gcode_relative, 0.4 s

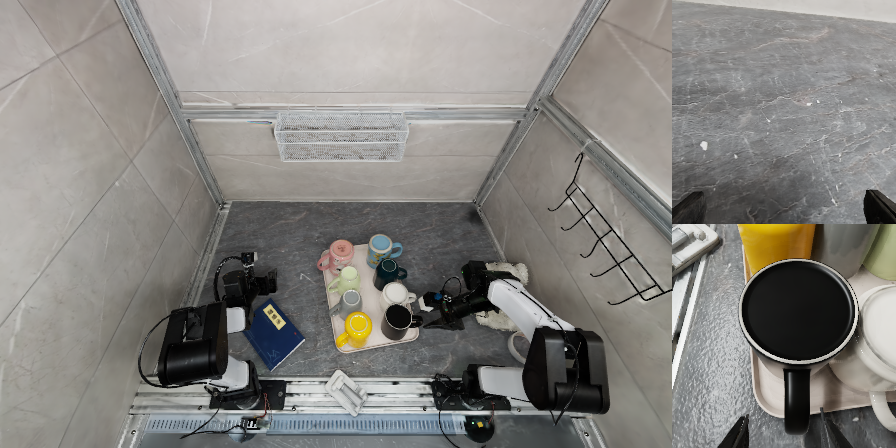R 181 -201 100, -4 71 -70, 100 3 -3, 43. L 356 322 61, 87 -12 -47, -7 -99 12, 93. Camera -116 68 891, 64 0 -77, 0 -100 0

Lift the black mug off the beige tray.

T1 G91 G1 X-0.1 Y7.3 Z-10.6 A0.0 B-0.2 C0.3 S42.0
